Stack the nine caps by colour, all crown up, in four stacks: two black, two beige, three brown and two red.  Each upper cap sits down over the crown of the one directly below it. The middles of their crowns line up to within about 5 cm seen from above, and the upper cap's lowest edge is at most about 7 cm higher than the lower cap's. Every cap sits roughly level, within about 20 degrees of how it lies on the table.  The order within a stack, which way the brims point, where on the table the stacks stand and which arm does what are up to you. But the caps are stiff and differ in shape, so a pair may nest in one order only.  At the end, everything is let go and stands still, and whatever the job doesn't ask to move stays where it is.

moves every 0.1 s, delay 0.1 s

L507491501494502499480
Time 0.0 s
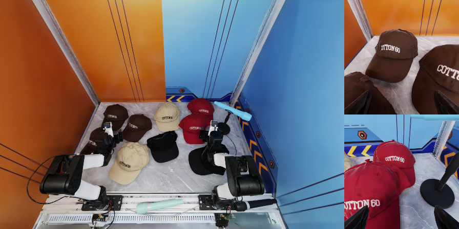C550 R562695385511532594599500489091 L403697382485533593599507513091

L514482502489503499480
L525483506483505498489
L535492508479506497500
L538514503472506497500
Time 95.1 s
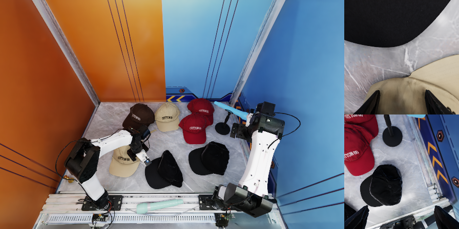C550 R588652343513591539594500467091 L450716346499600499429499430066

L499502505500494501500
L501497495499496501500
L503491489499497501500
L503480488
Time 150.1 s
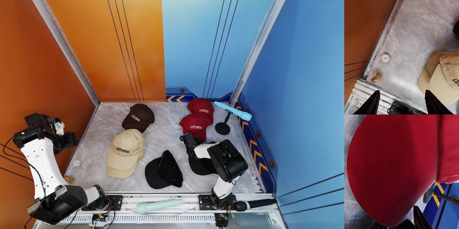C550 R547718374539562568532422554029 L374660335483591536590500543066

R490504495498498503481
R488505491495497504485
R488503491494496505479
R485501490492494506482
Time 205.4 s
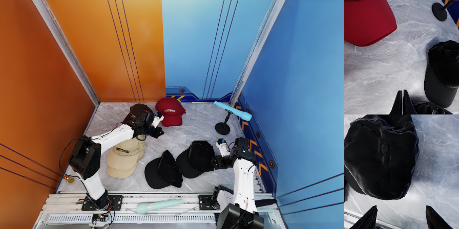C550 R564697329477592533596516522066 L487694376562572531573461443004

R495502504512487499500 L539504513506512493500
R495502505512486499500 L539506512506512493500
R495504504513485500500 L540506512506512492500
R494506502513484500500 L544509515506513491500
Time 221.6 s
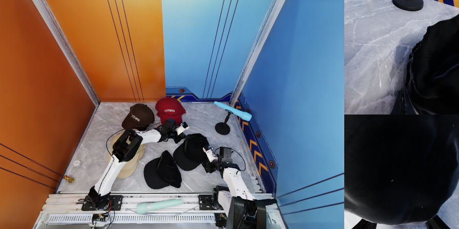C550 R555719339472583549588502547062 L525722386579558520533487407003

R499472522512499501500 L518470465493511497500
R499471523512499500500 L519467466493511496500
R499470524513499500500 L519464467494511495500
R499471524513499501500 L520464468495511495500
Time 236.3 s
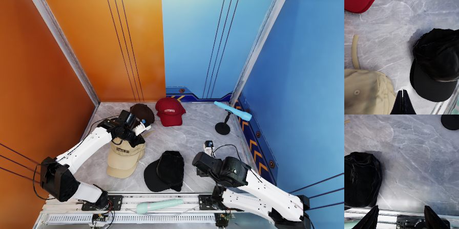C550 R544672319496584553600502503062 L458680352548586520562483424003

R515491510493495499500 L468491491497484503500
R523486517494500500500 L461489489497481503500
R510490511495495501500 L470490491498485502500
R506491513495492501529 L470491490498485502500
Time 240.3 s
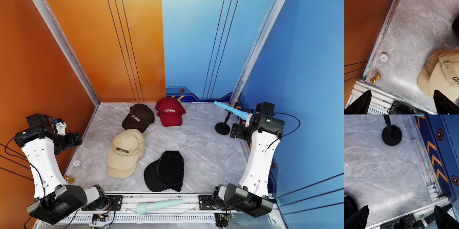C550 R587652342514592538594500466090 L375661335484592536592500540090

R501501503 L497495498501496501500
R501501503 L497495498501496500500
R500501503 L497495499502497500500
R500501503 L497495499502497500500
R500501502 L498495499502497500500
R501501502 L499495499502497500500
R501501502 L499495499
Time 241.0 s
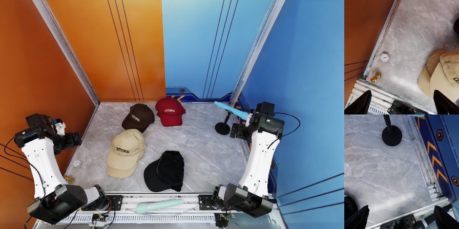C550 R587652342514591538594500466090 L375661335484592536591500541090

R500501503 L499495499
R500501503 L499495500502497500500
R500501502 L499495500
R501501502 L499495499
R501501502 L499495499
R500501503 L499495500
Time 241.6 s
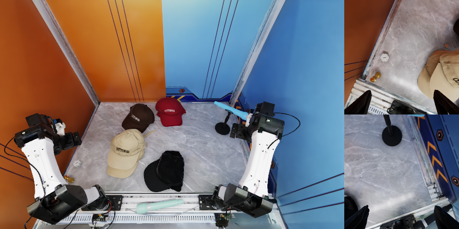C550 R587652342514591538594500466090 L374661335484592536591500542090

R500501503 L499495500
R500501502 L499495500
R501501502 L499495500
R501501502 L499495500
R500501503 L499495500
R500501503 L499497499
R501501502 L500498499
R501501502
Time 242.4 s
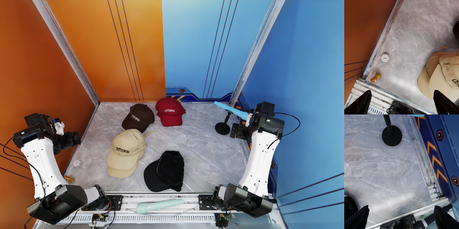C550 R587652342514591538594500466090 L374660335483592536590499543090

R500501502
R500501503
R500501503
R501501502
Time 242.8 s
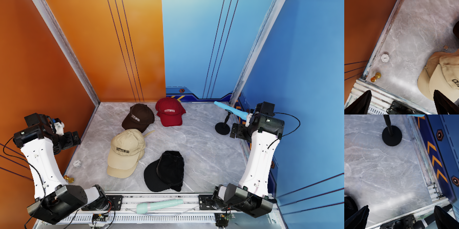C550 R587652342514591538594500466090 L374660335483592536590499544090

R501501502
R501501502
R500501503
R500501503
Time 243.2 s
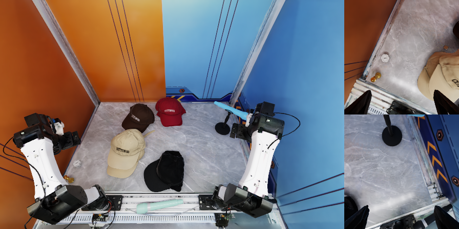C550 R587652342514591538594500466090 L374660335483591537590499544090

R501501502
R501501502
R500501503
R500501503
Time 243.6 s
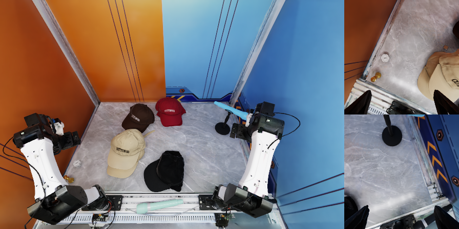C550 R587652342514591538594500466090 L374660335483591537590499544090

done
